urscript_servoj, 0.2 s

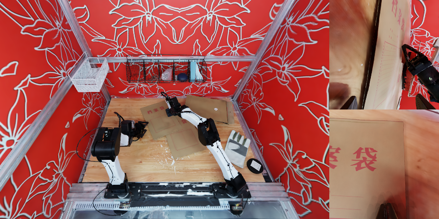R joints 32 154 134 -27 2 4, 577 31 21, 59 30 -75, 45 -89 -1, 0. L joints 2 107 36 39 37 -70, 407 208 48, 68 -59 -43, 34 -26 90, 69. Camera -130 65 881, 65 0 -76, 0 -100 -1
servoj([0.5563, 2.6918, 2.3365, -0.4740, 0.0387, 0.0622]) # right
rq_move(255) # right
servoj([0.0399, 1.8622, 0.6226, 0.6724, 0.6505, -1.2297]) # left
rq_move(74) # left

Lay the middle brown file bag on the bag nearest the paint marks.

servoj([0.5547, 2.7134, 2.3235, -0.4432, 0.0399, 0.0662]) # right
servoj([0.0345, 1.8954, 0.6116, 0.7233, 0.6487, -1.2196]) # left
rq_move(71) # left
